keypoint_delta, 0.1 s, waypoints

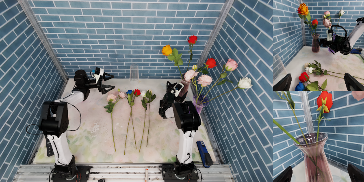R 327 716 622, 73 -11 67, 68 13 -72, 92. L -143 624 592, 99 0 15, 15 -2 -99, 91. Camera 900, 1 77 64, 100 -2 0

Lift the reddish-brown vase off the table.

R502525507490535509501508504 L500499500501501496499501504
